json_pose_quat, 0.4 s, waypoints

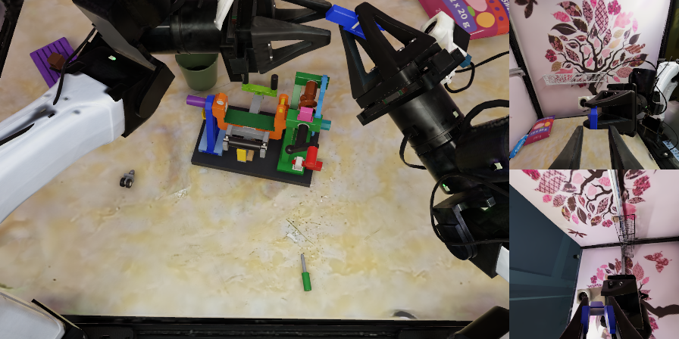R 304 -89 385, 71 60 37, 13 40 -91, 24. L 306 -44 385, -8 -99 11, -99 7 -9, 30. Camera -2 12 712, 41 1 -91, 1 -100 -1
{"right": {"position": [0.304, -0.089, 0.385], "rotation": [0.783, -0.481, 0.293, -0.265], "gripper": 0.024}, "left": {"position": [0.306, -0.044, 0.385], "rotation": [0.523, 0.432, -0.510, 0.529], "gripper": 0.030}}

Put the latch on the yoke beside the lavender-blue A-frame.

{"right": {"gripper": 0.000}, "left": {"position": [0.306, -0.048, 0.394], "rotation": [0.517, 0.425, -0.511, 0.539], "gripper": 0.031}}
